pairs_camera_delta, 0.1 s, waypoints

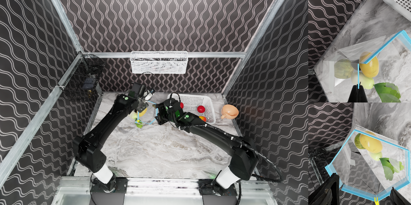R 8 54 780, -59 -13 80, 18 94 29, 76. L -79 0 798, 10 -2 99, 65 76 -5, 1. Camera 884, -1 -64 -77

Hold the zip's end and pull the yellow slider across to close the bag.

R: position x=+7 y=+54 z=-46 rotation rx=-1.9 ry=-2.9 rz=-14.8 grip=-9 | L: position x=-1 y=-3 z=+0 rotation rx=+0.7 ry=-0.5 rz=-0.9 grip=-1
